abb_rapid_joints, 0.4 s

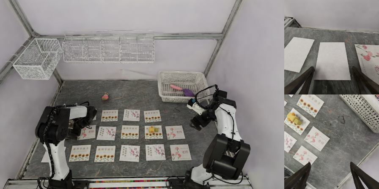R joints -23 89 74 -67 -17 -62, 299 -376 142, 25 22 -94, 64 -76 -1, 91. L joints -9 119 67 -60 -52 -117, 299 388 22, -10 80 -58, 99 12 -1, 91. Camera -109 -56 883, 63 -2 -78, -2 -100 1
T_ROB_R: MoveAbsJ [-23.3,88.8,73.7,-66.7,-17.1,-62.3], vmax, fine, tool0;
T_ROB_R: g_MoveTo 91.1;
T_ROB_L: MoveAbsJ [-9.2,119.1,67.2,-59.7,-51.5,-116.9], vmax, fine, tool0;
T_ROB_L: g_MoveTo 91.0;

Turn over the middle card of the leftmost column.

T_ROB_R: g_MoveTo 91.8;
T_ROB_L: MoveAbsJ [-9.4,119.2,66.7,-58.8,-51.5,-116.9], vmax, fine, tool0;
T_ROB_L: g_MoveTo 91.6;
